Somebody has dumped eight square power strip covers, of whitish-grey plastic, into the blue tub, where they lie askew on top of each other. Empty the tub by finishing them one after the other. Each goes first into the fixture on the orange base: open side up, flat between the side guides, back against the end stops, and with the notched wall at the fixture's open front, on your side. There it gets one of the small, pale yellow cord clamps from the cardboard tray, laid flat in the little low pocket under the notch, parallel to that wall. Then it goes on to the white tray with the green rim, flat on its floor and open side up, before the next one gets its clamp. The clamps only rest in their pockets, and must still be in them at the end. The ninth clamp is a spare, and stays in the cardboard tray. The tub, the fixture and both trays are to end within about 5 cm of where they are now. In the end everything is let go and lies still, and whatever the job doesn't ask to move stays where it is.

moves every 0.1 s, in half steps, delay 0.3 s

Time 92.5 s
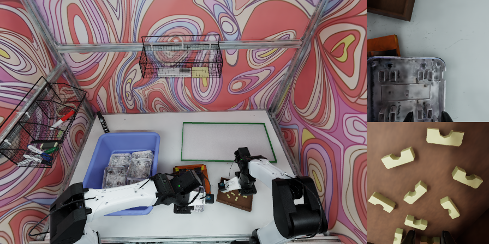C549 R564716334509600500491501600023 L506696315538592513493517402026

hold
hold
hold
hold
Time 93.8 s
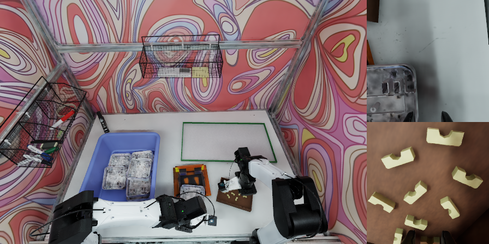C549 R564716334509600500491501600023 L507705307534590529487534407026

L496496517506490499500
L495498513504492500500
L495498509
L497500506
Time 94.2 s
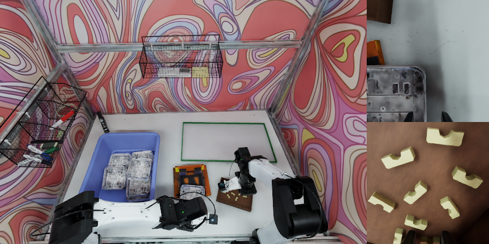C549 R564716334509600500491501600023 L507705309534588533491538408026

L496500504
hold
hold
hold
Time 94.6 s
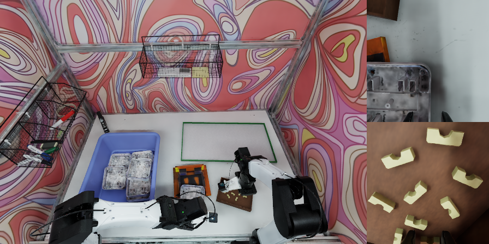C549 R564716334509600500491500600023 L507704310534588534493539408026

hold
L494518505500500504500
L491534511499500508500
L487550515497500512500
L486558516498500516500
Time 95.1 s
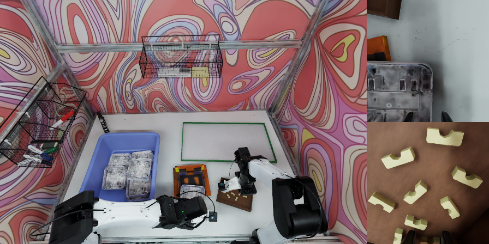C549 R564716334509600500491500600023 L507705310533588535493539408026

L487548511497502514500
L492538505497504512500
L496520502499506508475
L500512500498506504475
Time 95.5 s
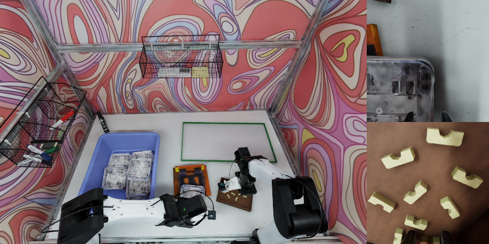C549 R564716334509600500491500600023 L504712313527590534493537407026

L502504500500506502490
hold
hold
hold
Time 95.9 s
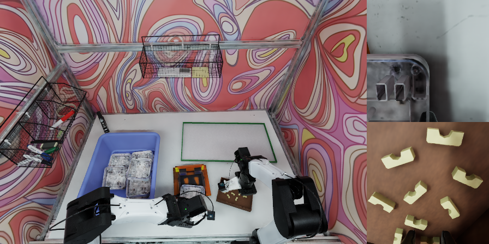C549 R564716334509600500491500600023 L504715313524591533492536407002

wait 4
L508498495500496500500
L513494493500488500500
L519490488500480500500
L523486490502472498500
L524480483502472496499
L522474480502474496499
L520468476502478496499
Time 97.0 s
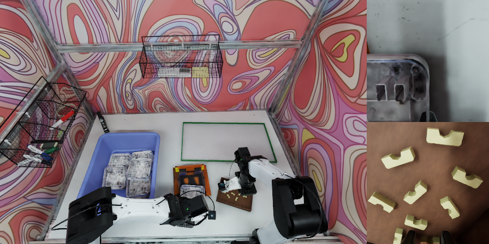C549 R564716334509600500491500600023 L505714313521592534496536407002

L515462472504482496499
L512448481503486492499
L507436489505490487499
L498418498503494486499
